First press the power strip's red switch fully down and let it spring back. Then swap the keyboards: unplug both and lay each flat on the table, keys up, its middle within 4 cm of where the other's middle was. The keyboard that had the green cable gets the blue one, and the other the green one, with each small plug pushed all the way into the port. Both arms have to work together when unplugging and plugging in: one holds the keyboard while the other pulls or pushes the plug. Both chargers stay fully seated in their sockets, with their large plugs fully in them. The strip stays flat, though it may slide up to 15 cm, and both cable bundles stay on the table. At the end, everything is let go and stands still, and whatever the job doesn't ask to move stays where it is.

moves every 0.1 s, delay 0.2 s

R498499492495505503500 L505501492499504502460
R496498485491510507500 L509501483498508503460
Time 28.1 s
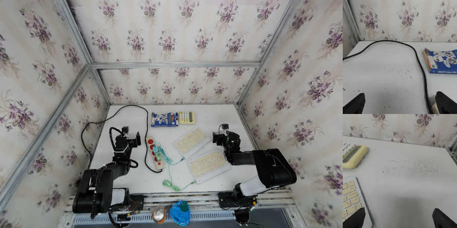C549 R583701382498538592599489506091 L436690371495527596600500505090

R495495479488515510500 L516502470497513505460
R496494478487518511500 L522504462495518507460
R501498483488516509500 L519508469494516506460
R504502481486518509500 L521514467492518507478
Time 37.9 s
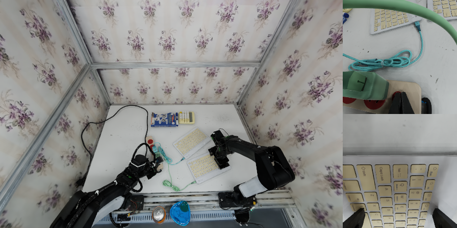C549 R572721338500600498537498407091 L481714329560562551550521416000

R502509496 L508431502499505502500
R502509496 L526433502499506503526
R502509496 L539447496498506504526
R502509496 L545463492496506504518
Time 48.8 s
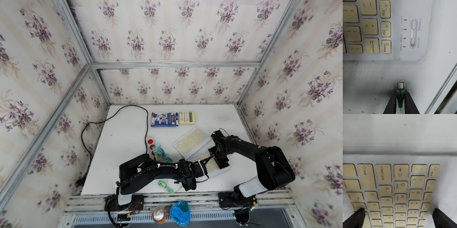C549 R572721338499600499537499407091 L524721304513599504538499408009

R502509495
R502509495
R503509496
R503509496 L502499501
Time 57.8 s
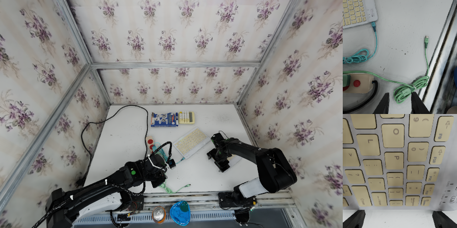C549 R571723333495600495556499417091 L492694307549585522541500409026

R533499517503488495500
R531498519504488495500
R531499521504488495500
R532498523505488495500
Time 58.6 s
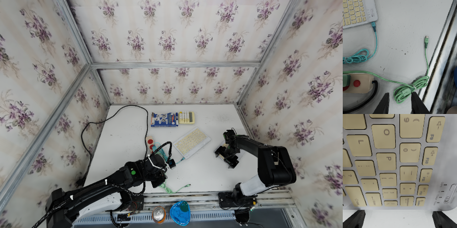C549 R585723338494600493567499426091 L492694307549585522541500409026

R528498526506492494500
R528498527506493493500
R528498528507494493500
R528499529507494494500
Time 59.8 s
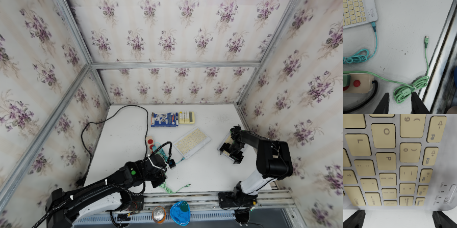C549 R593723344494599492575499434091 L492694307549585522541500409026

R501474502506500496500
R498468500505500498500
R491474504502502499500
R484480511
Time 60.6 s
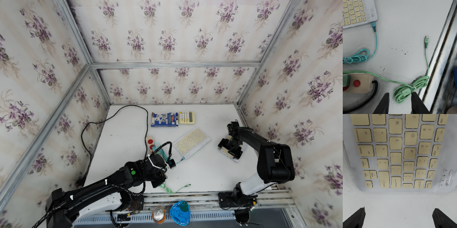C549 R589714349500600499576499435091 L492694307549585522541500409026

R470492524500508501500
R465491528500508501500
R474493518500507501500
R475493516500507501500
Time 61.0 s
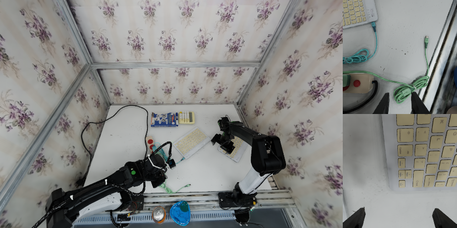C549 R580714358501600499573499432091 L492694307549585522541500409026

R473493517499508501500
R466492525499507501500
R474493518499506501500
R475493516499506501500 L503502504499499502500
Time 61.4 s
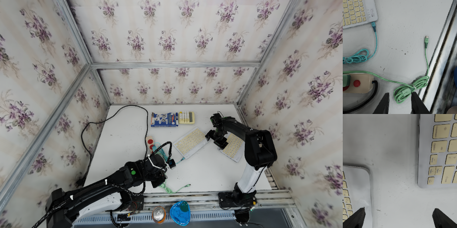C549 R573714364501600499570499429091 L492694307549585522541500409026

R474493516498507501500 L506504508498498503500
R466493523498507501500 L509506511498498504500
R474494515498505501500 L507505510499498502500
R475494513498506500500 L511505515498497503500
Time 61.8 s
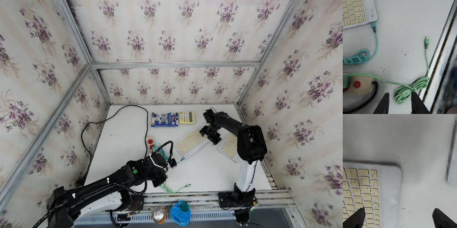C549 R562713373501600500567499426091 L493695308546586520542499409026

R474493514497506500500 L517504522498495503500
R467493522498507500500 L522508528497494505500
R475495513498505500500 L516507521498495504500
R488499500497504500500 L516508523498495504500
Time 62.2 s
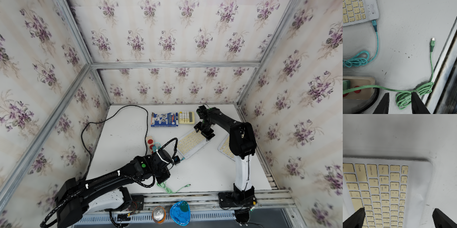C549 R553712381500600500564500423091 L497697312540590518544498410026

R499501492496503500500 L520508528497494505500
R501502494497503500500 L524514534495492508500
R501505495498502500500 L524517535495491510500
R500508495 L522517533494491511500
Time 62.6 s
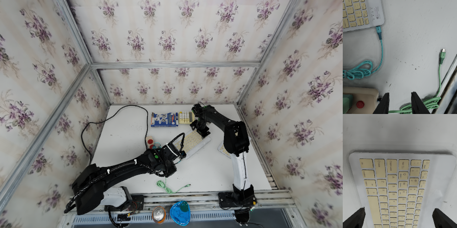C549 R549713384500600500563500422091 L504701320533593515548497412026

R500511495 L520517532494491512500
R500511497 L517520530493491513500
R499511497 L514522528492491514500
R499510498 L508521522492492513500
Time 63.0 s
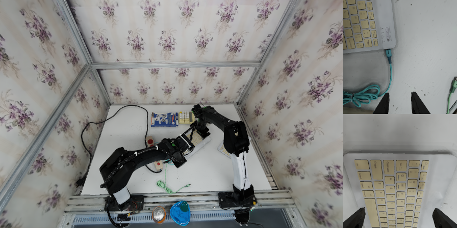C549 R549714384501600499562499422091 L514705330525596513553498415026

R499510497 L501525514494493510500
R499509498 L494527506495495508500
R499509497 L492528502496496507500
R499507497 L494523502497497505500
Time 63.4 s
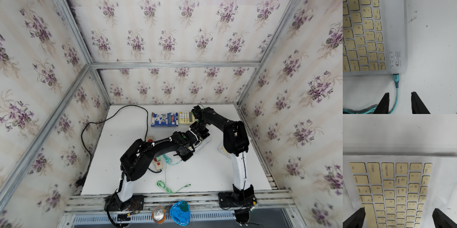C549 R549717384501600499562499422091 L522711340515598509559498419026

R500508497 L495514503499497503500
R500510497 L496507503
R499512497 L496505503
R499513497 L495505501
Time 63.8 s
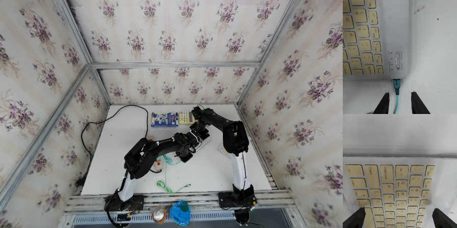C549 R549719384501600500562499422091 L521716340512599507560498420026

R499513497 L494506501499498502500
R499512497 L494505501
R500515496 L495505500
R500517496 L496505498
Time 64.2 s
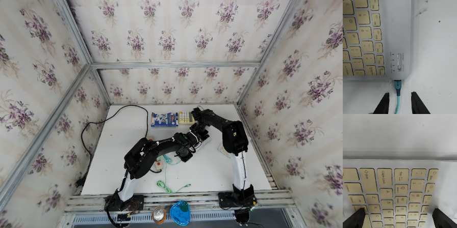C549 R549721384501600499562499422091 L521716341512599507561499420026

R500517496 L497504497
R500517496 L498503497
R500517496 L498503497
R500517496 L498503497
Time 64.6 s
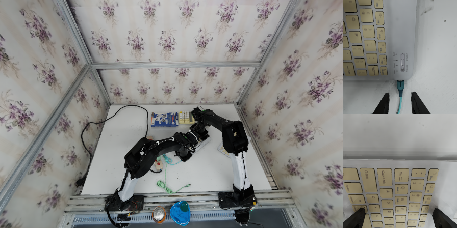C549 R549721384501600500562499422091 L520716341511599507561499421026

R500517496 L498502498
R500517496
R500517496
R500517496
R500517496
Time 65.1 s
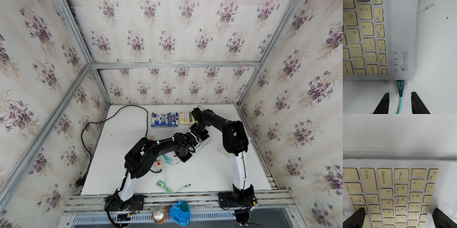C549 R549721384501600500562499422091 L520717341510599507561499421026

R500517496
R500517496
R500517496
R500517496
R500517496 L501503500
R500517496 L501506501
R500517496 L501508501
R500517496 L501510501
R500517496 L502509501
R500517496 L502507501
R500517496 L503506502
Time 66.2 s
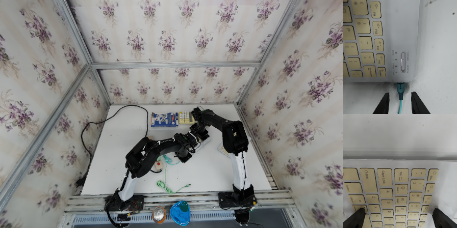C549 R549721384501600500562499422091 L519720341509599506561499421026

R500517496 L503503502
R500517496 L503502502
R500517496 L502501501
R500517496 L502501501
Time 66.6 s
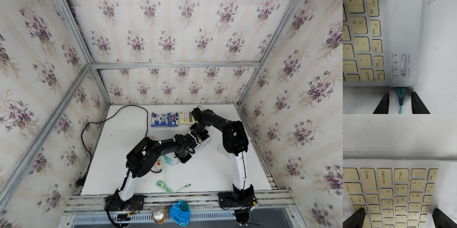C549 R549721384501600500562499422091 L520721341509599506561499421026

R500517496 L502500501
R500517496 L502500501
R500517496
R500517496
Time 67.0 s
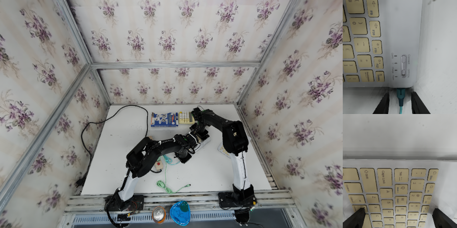C549 R549721384501600500562499422091 L520721341510599506561499421026

R500517496
R500517496
R500517496
R500517496
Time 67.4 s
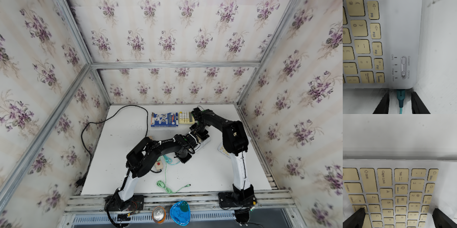C549 R549721384501600500562499422091 L520721341510599506561499421026

R500517496
R500517496 L500500500500499500474
R500517496 L500500500500499500474
R500517496 L500500500500500500491
R500517496 L500500500500500500493
R500517496 L500500500500500500493
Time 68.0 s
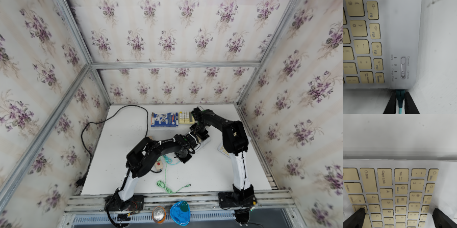C549 R549721384501600500562499422091 L520721341510599506561499421009

R500517496 L500500500500500500492
R500517496 L496500497
R500517496 L492500494
R500517496 L488500491
R500517496 L486499489
R500517496 L482499486
R500517496 L478499483497500504492
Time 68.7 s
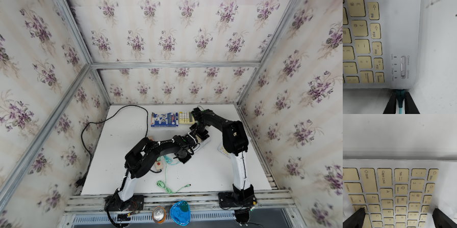C549 R549721384501600500562499422091 L520722341513599509561499421009

R500517496 L476494481498500503492
R500517496 L473489479499500502492
R500517496 L471484477499500501492
R500517496 L471479478500500500492
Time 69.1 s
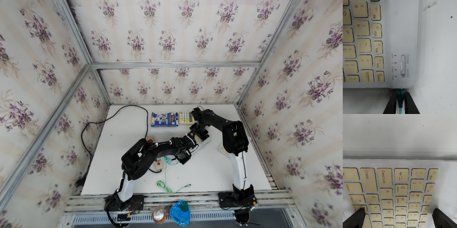C549 R549721384501600500562499422091 L520721341518598512561499421009

R500507496497501500500 L487480490502499498492
R500497497497501500500 L499483499503500496492
R500483499 L503488502502500497492
R498468502 L502490502502499497492
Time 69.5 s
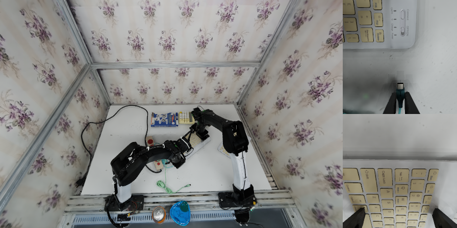C549 R549721384501600500562500421091 L511719334516598511561499421009

R496467503499494500500 L502490502502500498492
R495474502499487500500 L502490502502500498492
R494487498498479499500 L502491502502499498492
R492494499498474499500 L502492502
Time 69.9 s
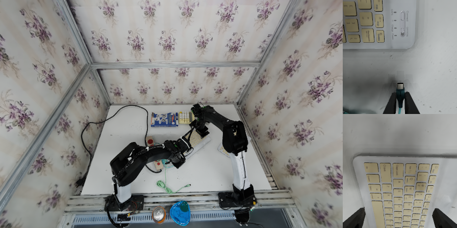C549 R548714387500600502563501423091 L511718334516598511561499421009

R489497501498471499500 L501495501
R487498504499470499500
R486497505500469499500
R487496505501469499500
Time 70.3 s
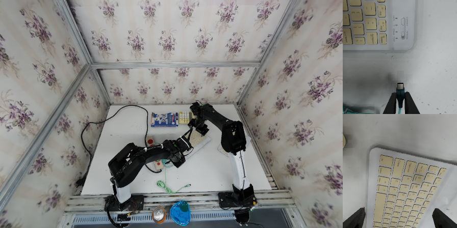C549 R545712388500600501579501438091 L511716334518598513562499421009

R487496504501468499500
R487496505501468499500
R487497506501468499500
R487497506501469499500
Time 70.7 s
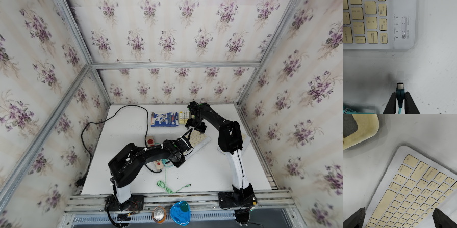C549 R541712390500600503593501463091 L511716334517598513562499422009

R487497506501469499500
R487497506501469499500
R487497506501468499500
R487497505501468499500
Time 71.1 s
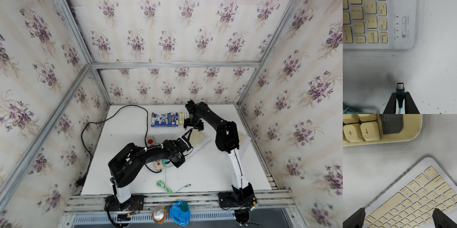C549 R537712393499600505600501491091 L511716334517598513562499422009

R487497504500468499500
R486497504500468500500
R486497504500468500500
R486498503500468500500
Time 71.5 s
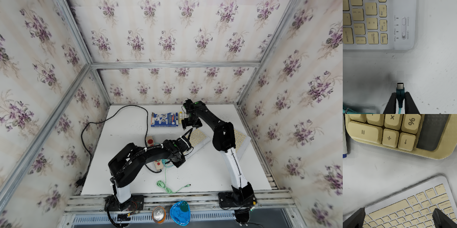C549 R534712396498600507598500520091 L511716334517598513562499422009

R485498502501468501500
R485498501502468501500
R488504499500477501500
R490510499499485501500
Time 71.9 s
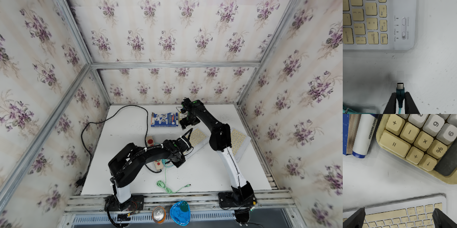C549 R531713399497600509588498547091 L511716334517598513562499422009

R492510498498491502500
R493511497498495502500
R493511497498496502500
R493512497498497502500
